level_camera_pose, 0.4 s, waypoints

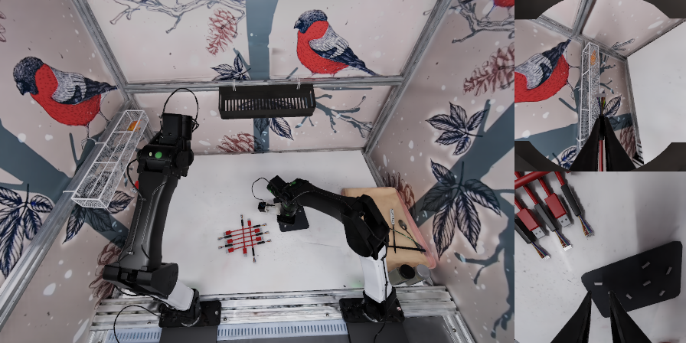R 104 842 426, -5 100 6, 22 -5 97, 25. L -304 468 474, -64 47 61, 57 82 -4, 7. Camera 891, -1 77 64, 100 1 0
R526710356495600506522495597025 L424617368436547561557582496007

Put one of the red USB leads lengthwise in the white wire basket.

R527715355498600502524499597026 L421615366433543560553585498000
